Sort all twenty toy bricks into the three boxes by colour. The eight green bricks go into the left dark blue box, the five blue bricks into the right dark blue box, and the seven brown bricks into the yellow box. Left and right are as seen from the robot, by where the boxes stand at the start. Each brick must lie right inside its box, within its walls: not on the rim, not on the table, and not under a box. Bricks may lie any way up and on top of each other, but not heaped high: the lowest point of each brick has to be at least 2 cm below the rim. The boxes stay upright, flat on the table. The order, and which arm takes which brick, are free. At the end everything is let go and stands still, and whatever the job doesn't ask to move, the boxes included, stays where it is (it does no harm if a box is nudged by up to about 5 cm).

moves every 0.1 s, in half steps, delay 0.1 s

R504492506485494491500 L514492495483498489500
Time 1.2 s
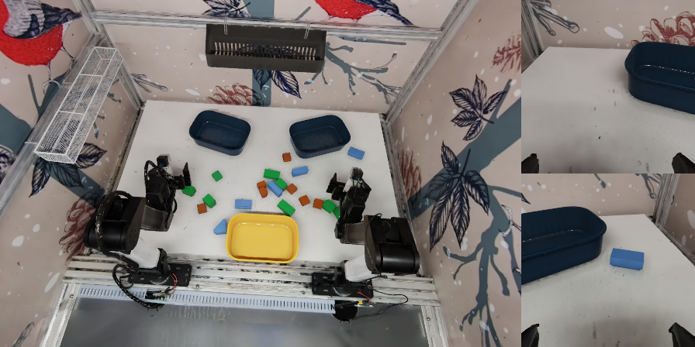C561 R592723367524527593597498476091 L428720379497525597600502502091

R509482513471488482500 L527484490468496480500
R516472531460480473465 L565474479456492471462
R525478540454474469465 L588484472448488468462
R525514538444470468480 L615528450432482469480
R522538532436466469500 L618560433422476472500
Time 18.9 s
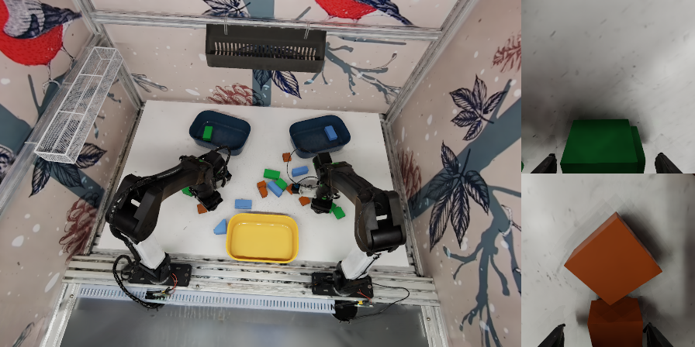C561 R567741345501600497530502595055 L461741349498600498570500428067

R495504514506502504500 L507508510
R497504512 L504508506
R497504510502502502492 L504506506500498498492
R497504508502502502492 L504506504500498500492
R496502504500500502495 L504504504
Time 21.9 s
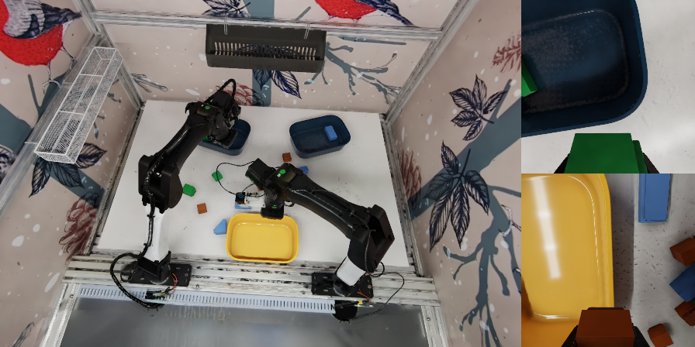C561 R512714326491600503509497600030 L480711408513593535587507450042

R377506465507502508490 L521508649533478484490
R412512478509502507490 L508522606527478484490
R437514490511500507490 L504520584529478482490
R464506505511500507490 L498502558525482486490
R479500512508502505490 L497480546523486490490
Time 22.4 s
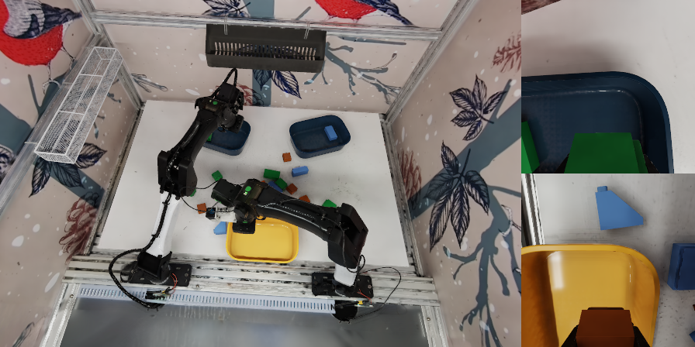C561 R495717318488599504505496600031 L484723424515588544592504461042

R489498515506502504490 L495446542526490492490
R493498511 L493446537522494494490
R493498511 L492450529520496497490
R493498511 L492450527518496497490
R493498509 L492454523516496497490
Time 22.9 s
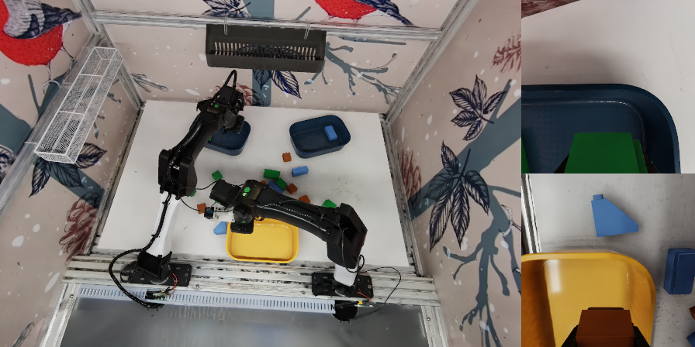C561 R494717319487599506506495600031 L484721427516586549593503463042

R494496506 L491460515512496497490
R496496504 L495464508510498497490
L498468504508500497490
L502482500
L502502496
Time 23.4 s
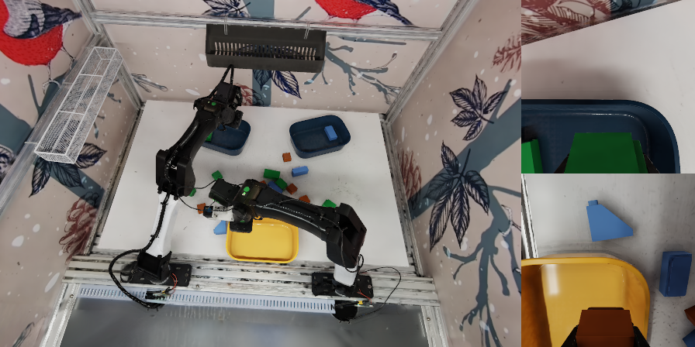C561 R493716320486599507506494600031 L483713431517581556594504465042

L500520494494500502490
L500526494492500503490
L500524494492500503490
L500524494494500502490
L500522496494500502490
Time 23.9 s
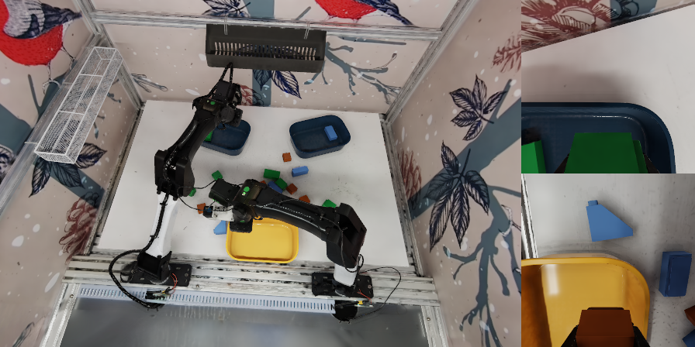C561 R493716320486599507506494600031 L483713430517581556594504465042

L502520496
L502518496
L502516498
L502516500
L502514502
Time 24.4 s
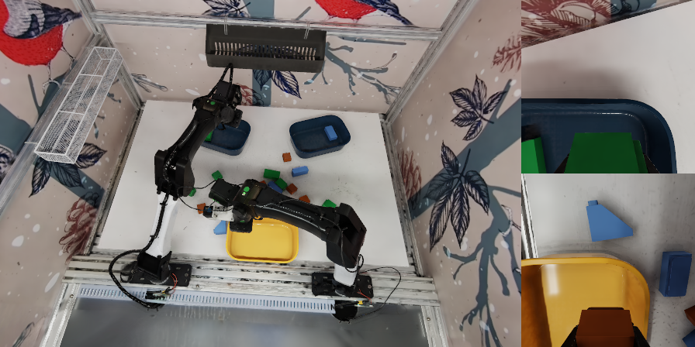C561 R493717320486599507506494600031 L483714430516582555594504465042

L502510502
hold
L500494502
L500488502
L500490502
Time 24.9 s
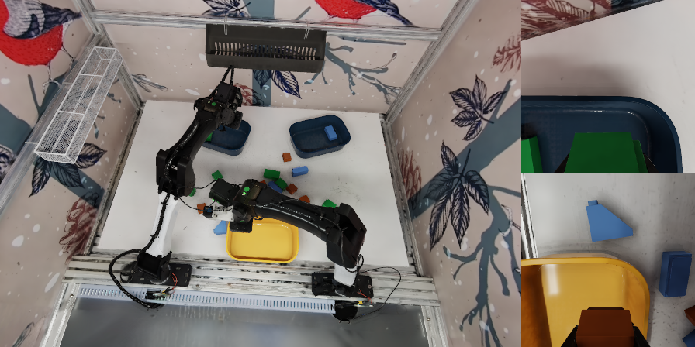C561 R493717320486599507506494600031 L483717430516583553594505465042

L502490502
R502514500 L502502504
R502526502 L502514504500500500490
R502562502 L500550506
R506596500 L500586506
R506612500 L500610506496500500490
R498608502 L501600508
R490578507502500506490 L505564518506502498490
